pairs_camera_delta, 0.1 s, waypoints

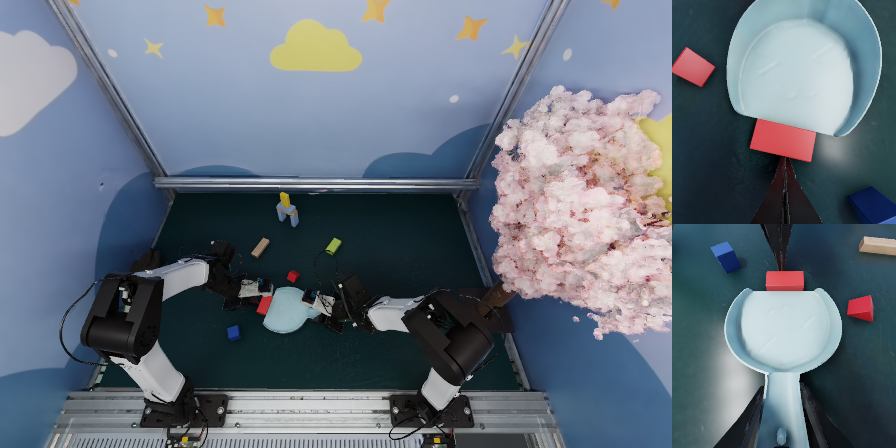R -58 270 884, -71 30 64, 23 -76 61, 32. L -248 241 913, 47 55 69, 0 78 -62, 0. Camera 894, 1 -61 -79

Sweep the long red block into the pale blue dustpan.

R: position x=+0 y=+1 z=+0 rotation rx=+0.0 ry=+0.1 rz=+0.0 grip=-32 | L: position x=+17 y=-13 z=-16 rotation rx=+0.6 ry=-0.3 rz=-1.2
